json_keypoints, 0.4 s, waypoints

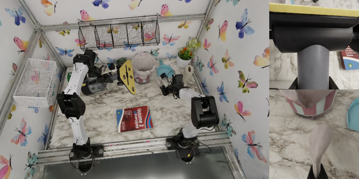R 380 -235 88, 61 38 -70, 48 -87 -6, 6. L 389 117 238, 2 -68 -74, -100 2 -4, 36. Camera -187 3 970, 54 -4 -84, -10 -100 -2
{"right": {"points": [306.9, -280.6, 171.9, 373.2, -223.2, 88.9, 385.9, -246.4, 87.3]}, "left": {"points": [387.0, 198.2, 326.1, 360.7, 117.7, 236.5, 417.0, 116.4, 238.9]}}

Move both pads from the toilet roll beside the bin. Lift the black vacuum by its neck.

{"right": {"points": [312.9, -288.1, 106.9, 391.2, -248.3, 24.6, 398.1, -267.1, 24.5]}, "left": {"points": [387.0, 198.2, 326.1, 378.9, 117.3, 237.3, 398.8, 116.8, 238.1]}}
